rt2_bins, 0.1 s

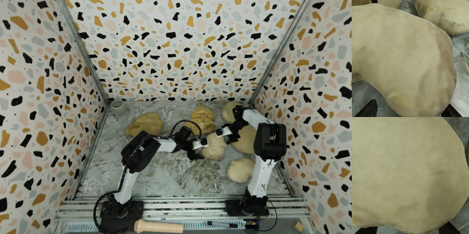R 369 -260 63, -10 37 -93, 96 28 1, 70. L 287 -114 49, -5 -84 -55, -100 5 2, 71. Camera -127 62 878, 64 -2 -77, -1 -100 2

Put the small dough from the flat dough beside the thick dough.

0 127 129 121 128 128 128 69 129 127 125 127 127 128 67
